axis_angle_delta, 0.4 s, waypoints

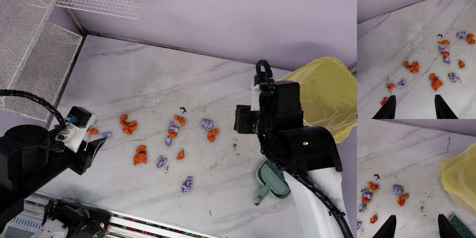R 431 -156 242, 48 8 -87, 20 -98 1, 55. L 270 235 280, 62 -16 -77, -33 -94 -7, 46. Camera 234 1 770, 25 6 -97, 22 -98 0

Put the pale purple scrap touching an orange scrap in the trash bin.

right position: 0.6 4.0 -8.1; rotation: -0.23 0.84 0.49 7.8; gripper: 6.0
left position: 0.3 4.2 5.6; rotation: -0.19 -0.55 0.81 13.7; gripper: 4.7
